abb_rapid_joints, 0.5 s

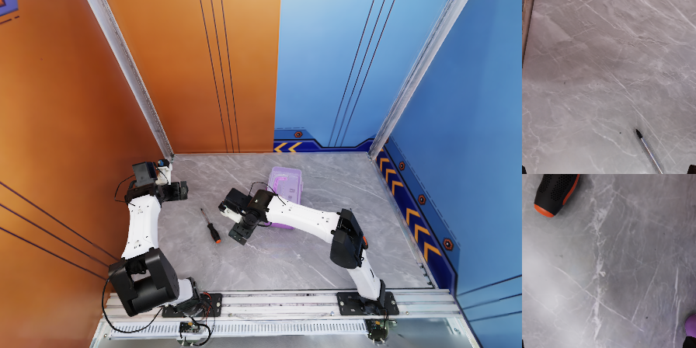R joints 62 124 114 -62 2 1, 233 131 121, 18 26 -95, 87 -49 3, 93. L joints 21 78 68 -41 15 13, 356 400 201, 65 -1 -76, 5 -100 5, 92. Camera -142 63 873, 65 0 -76, -1 -100 -1
T_ROB_R: MoveAbsJ [62.4,123.9,114.0,-62.1,1.7,0.9], vmax, fine, tool0;
T_ROB_R: g_MoveTo 93.1;
T_ROB_L: MoveAbsJ [21.1,78.3,68.1,-41.2,14.6,12.7], vmax, fine, tool0;
T_ROB_L: g_MoveTo 92.4;

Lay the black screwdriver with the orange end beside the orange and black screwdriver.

T_ROB_R: MoveAbsJ [75.4,130.0,115.1,-42.6,25.3,34.3], vmax, fine, tool0;
T_ROB_R: g_MoveTo 93.4;
T_ROB_L: MoveAbsJ [22.6,76.4,68.2,-39.9,6.3,6.0], vmax, fine, tool0;
T_ROB_L: g_MoveTo 93.4;
